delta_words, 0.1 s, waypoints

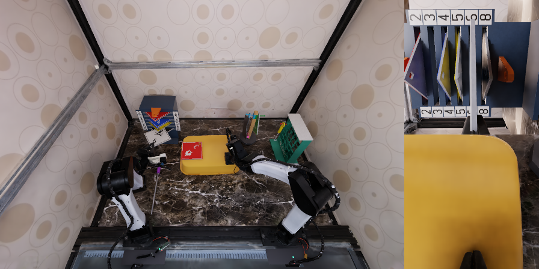R 155 795 509, -10 74 67, 99 2 13, 0. L -281 751 545, 25 1 97, 0 100 -1, 5. Camera 879, -1 77 64, 100 1 0

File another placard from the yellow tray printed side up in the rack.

R right 3 down 8 near 6 tipnear 2 tipright 1 L left 14 up 3 away 3 tipaway 1 ccw 4 close 5
